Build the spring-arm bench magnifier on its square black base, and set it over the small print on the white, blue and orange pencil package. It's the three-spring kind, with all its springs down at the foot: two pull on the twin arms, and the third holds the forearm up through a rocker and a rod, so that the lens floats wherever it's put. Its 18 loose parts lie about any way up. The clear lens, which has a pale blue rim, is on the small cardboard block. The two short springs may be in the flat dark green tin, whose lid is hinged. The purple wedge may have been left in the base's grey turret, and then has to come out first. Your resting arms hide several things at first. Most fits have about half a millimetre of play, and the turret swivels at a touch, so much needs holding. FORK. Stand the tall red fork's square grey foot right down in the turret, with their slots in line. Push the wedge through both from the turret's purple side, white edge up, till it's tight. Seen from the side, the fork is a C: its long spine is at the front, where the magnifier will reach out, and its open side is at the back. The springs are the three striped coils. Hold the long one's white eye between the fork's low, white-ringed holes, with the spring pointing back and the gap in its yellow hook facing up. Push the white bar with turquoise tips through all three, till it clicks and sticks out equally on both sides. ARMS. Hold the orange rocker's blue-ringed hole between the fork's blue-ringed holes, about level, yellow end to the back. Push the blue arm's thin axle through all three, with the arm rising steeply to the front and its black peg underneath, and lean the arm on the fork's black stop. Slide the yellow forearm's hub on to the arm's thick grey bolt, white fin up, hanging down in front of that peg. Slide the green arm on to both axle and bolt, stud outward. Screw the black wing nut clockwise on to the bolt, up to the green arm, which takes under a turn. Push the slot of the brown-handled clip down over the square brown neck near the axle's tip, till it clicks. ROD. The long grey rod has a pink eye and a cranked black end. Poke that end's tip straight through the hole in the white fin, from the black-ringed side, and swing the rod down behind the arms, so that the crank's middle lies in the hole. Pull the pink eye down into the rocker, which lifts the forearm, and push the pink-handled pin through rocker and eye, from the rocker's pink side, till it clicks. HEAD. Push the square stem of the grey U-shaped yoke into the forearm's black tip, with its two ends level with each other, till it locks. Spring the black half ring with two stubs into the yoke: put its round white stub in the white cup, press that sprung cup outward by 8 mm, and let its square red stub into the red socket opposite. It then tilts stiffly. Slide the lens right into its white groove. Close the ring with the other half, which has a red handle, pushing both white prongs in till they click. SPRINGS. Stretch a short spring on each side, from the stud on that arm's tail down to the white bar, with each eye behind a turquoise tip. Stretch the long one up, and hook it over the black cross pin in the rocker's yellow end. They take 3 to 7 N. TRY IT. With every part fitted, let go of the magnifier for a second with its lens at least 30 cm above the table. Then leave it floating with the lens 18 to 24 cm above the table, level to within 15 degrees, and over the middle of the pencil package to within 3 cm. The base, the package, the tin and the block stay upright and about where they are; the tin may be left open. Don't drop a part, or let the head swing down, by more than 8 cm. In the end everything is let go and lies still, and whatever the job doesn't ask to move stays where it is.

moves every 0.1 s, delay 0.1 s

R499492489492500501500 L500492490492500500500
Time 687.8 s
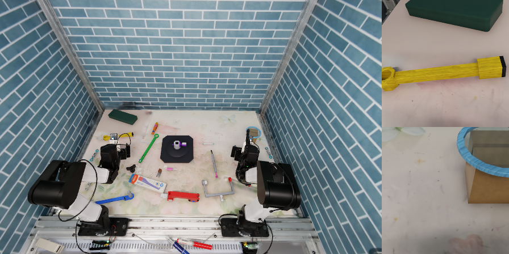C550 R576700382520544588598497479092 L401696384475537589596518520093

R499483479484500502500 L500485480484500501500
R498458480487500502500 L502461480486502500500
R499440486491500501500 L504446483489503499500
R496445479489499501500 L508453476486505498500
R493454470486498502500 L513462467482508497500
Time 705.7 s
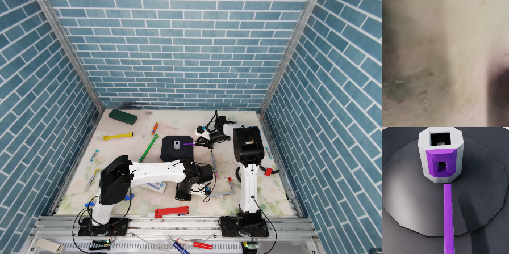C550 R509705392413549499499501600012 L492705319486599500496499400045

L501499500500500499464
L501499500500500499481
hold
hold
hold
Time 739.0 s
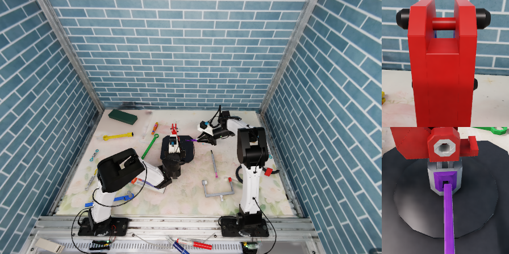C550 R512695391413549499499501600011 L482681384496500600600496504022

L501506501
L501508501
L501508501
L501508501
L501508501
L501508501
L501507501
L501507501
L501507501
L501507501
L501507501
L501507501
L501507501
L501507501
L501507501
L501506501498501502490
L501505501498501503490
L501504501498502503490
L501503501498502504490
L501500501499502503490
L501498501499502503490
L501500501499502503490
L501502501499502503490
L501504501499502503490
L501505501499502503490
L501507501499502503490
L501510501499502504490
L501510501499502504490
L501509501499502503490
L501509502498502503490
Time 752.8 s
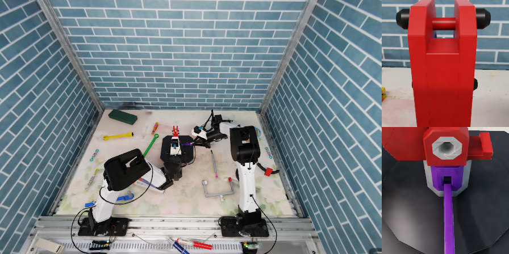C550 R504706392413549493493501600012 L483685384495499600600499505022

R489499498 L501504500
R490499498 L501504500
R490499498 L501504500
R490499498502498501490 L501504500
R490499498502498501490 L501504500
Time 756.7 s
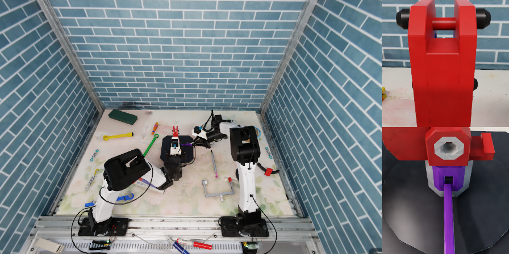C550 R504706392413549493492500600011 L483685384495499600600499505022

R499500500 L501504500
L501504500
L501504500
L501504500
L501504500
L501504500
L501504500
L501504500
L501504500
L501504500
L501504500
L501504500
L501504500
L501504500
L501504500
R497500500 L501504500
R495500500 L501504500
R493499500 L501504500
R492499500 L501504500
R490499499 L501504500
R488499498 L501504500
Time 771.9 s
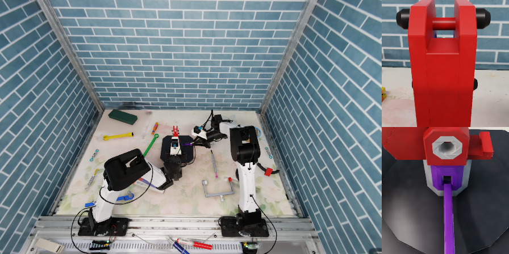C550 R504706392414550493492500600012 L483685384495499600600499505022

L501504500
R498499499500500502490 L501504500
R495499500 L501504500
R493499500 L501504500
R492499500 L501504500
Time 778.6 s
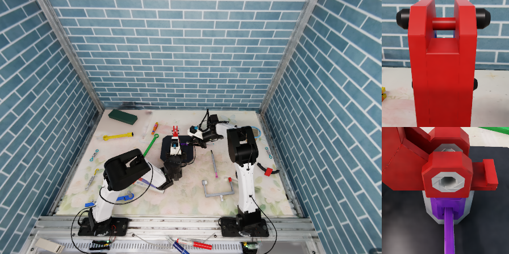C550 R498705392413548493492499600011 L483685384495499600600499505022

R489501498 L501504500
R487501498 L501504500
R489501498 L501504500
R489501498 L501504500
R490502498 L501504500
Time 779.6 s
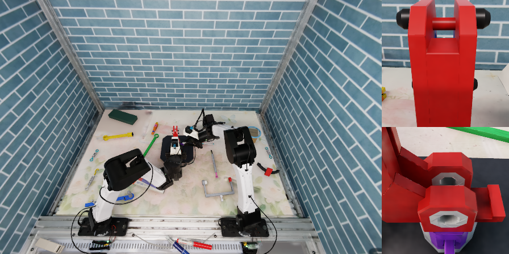C550 R493705391413549494493500600012 L483685384495499600600499505022

R494501499 L501504500
R494502499 L501504500
R494501499 L501504500
R495501499 L501504500
R495501499 L501504500
R494501499 L501504500
R495501499 L501504500
R495502499 L501504500
R495502499 L501504500
R498501500 L501502500
R501500501500500500490 L500500500500500500490
R501500500500500500514
R501500500500500500512
R501500500500500500510
R505499503
R510498506
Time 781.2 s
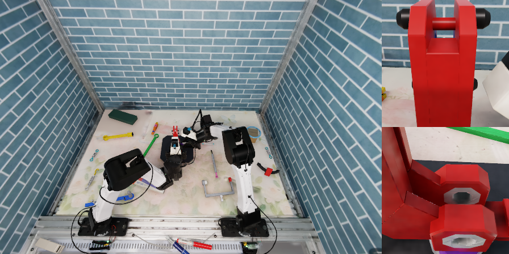C550 R490706390414550492491500600023 L483685384495499600600499505022

R508498505
R516493505
R522489504
R526484502
R526478502
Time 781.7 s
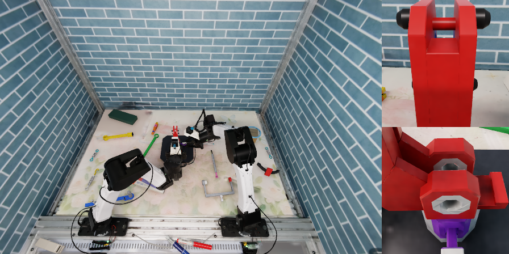C550 R496706391414551494494502600023 L483685384495499600600499505022

R524479500501497500507 L500500500500500500516
R524484498501496499507 L500500500500500500516
R529489501501496498500 L500499490500500501512
R535494505501498497500 L497490480
R528498505 L496486481503497498500
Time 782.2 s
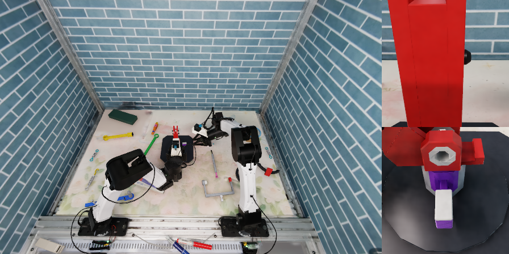C550 R507702393415552495494500600029 L483689383498502600600502502036

R531506504498499497500 L497480478504496496500
R534512502496498496500 L496475476505495494500
R528512501496498496500 L494474479505494494500
R532510499496498496500 L492463481504493497500
R537508497496499497500 L490453484503492499500
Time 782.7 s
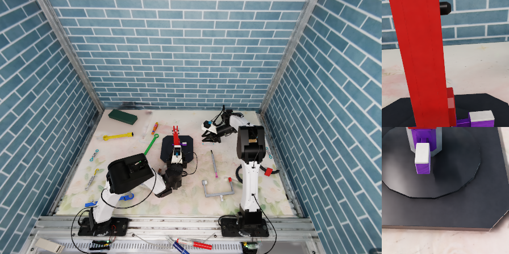C550 R520701398417555497495498600029 L485693375501505600600506499036

R532508498496498497500 L488453487502492500500
R532508496496498498500 L488450485502493501500
R530508494495498498500 L487452482501493502500
R531507493495498498500 L486450479501494502500
R531506492495498499500 L485445478502496503500
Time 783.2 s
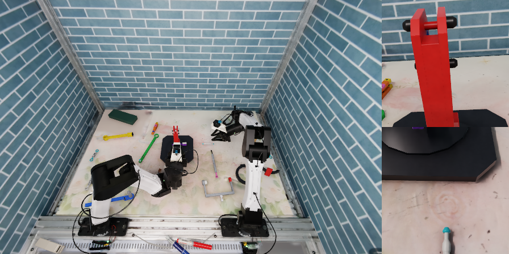C550 R534701400418558499497497600029 L484680371498504600600507501036

R532506492495498499500 L483444478501497504500
R530506491494499499500 L482448479500498506500
R531506493495500499500 L475458495499496509500
R532506496495501500500 L468468511499493511500
R523506496496500500500 L473480514499493511500
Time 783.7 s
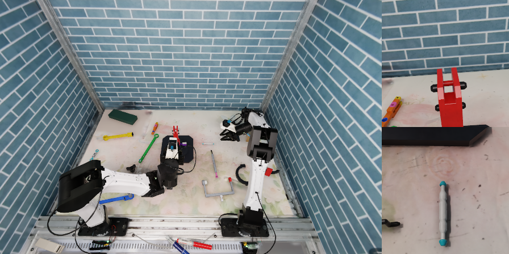C550 R547701400419559501499496600029 L481663365500505600600509499036

R512507494495499501500 L474486519498493512500
R501507490494498501500 L478486519497495512500
R496507491494497501500 L477485522497496512500
R495507492494498501500 L475484522497495512500
R495507493494498501500 L480482516498497509500
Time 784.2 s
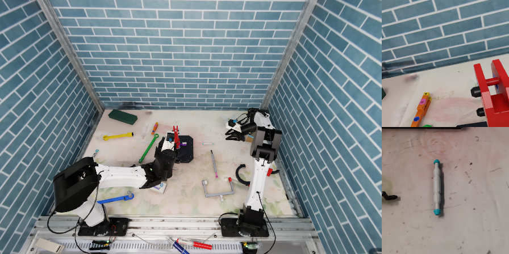C550 R554701401420559504501495600029 L472667374493513599596527503036

R496506493495498501500 L483480511499497507500
R497503495497499501500 L485478509500498506500
R499500497 L485476508501497504500
L486474507502497503500
L487472506503497502500
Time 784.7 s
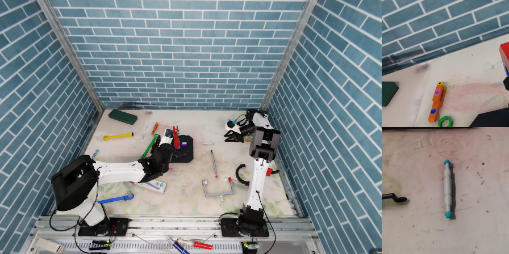C550 R553703399419559499499500600029 L467672380490521597592539500036

L488471506504497501500
L488470506505496501500
L488470506505496501500
L490469505506497500500
L492469504506497499500
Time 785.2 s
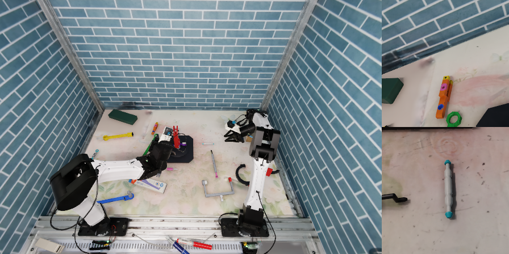C550 R553703399419559499499500600029 L465673382489524596590543499036

L494468502507497499500
L495467501507497498500
R501498501 L494467501507497498500
R501498502 L494467501508496498500
R501498502 L494470501507496497500
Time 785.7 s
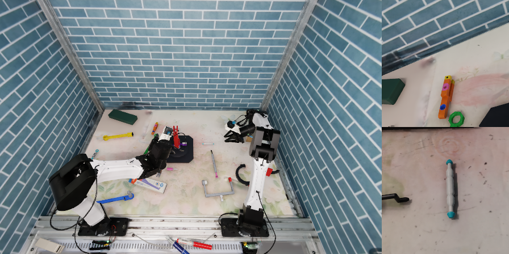C550 R552703399419558499499501600029 L464670382490523597590544499036

R501498502 L495479501505496498500
R501498501 L496490501503497499500
R500498501 L497497500
R500498501
R500498501
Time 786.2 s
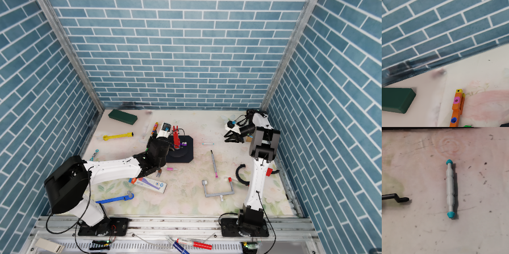C550 R552703399419558499499501600029 L463665382487519597590543504036

R500498501
R500498501
R500498501 L500502500
R500498501 L500502500
R500498501 L500502500
R500498501 L500502500
R500498501 L501502500
R500498501 L501502500
L489507507496499504500
L476512515491498508500
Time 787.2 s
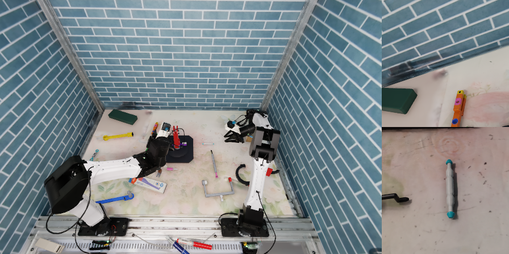C550 R552703399419558499499500600029 L462664383486519597591542505036

L476513515491499509500
L475516514487500511500
L476516513485502512500
L478514511485502511500
L472514511484501510500
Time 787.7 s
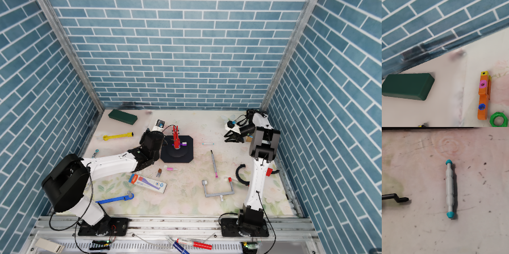C550 R552703399419558499499500600029 L450670389478528593585552504036

L471514508483501509500
L471514507483501509500
L468514505483500508500
L467515502482501507500
L468515500482501506500
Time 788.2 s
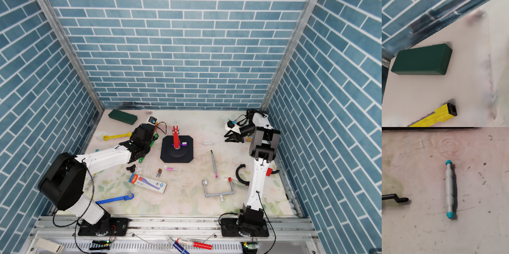C550 R552703399419559499499500600029 L435676393470542586579561497036

L466514497481501505500
L466514494480500504500
L468513492481500503500
L467513488480500501500
L467514485480500500500
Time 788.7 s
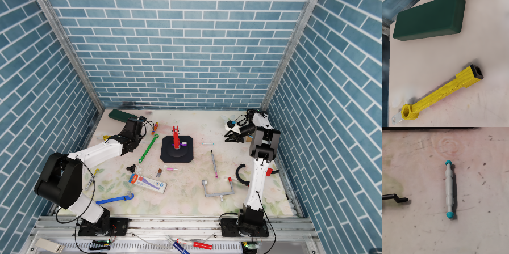C550 R552703399419559499499500600029 L419682393464557573576564487036

L468513484481500499500
L469512480480500498500
L470511477480500497500
L473510477481500497500
L474509473481500495500
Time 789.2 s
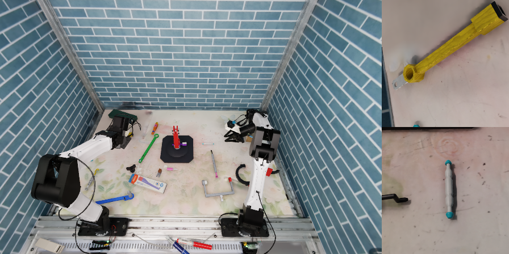C550 R552702399419559499499500600029 L403687388461572557577559478036

L474509469480499493500
L477508470481499493500
L479506466481499492500
L481506463481499490500
L485505464482499490500
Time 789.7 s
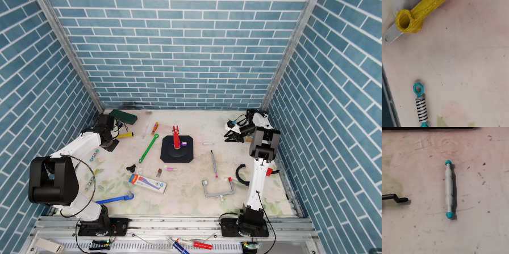C550 R552702399419559499499500600029 L390690378463585539582549472036

L486504461482498488500
L489503457482498487500
L492502461484498488500
L494500457484497486500
L497498455483496483500
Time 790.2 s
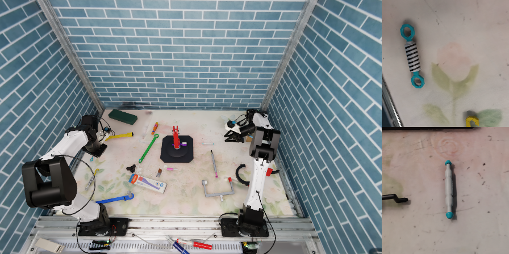C550 R552702399419558499499500600029 L380691366471594520590534471036

L499497460486497485500
L503495460487497484500
L508496462488498484500
L509494464488498484500
L508494469490498486500
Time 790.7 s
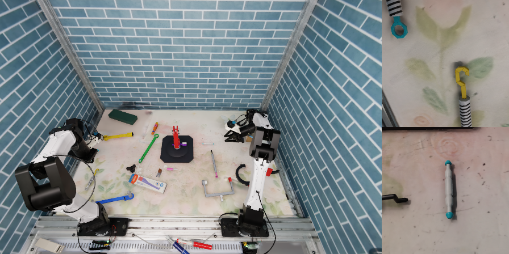C550 R552702399419558499499500600029 L376690354484599507595517475036

L508494474492498488500
L507494478494498490500
L506494481495497491500
L506493484496498492500
L506493485496498493500
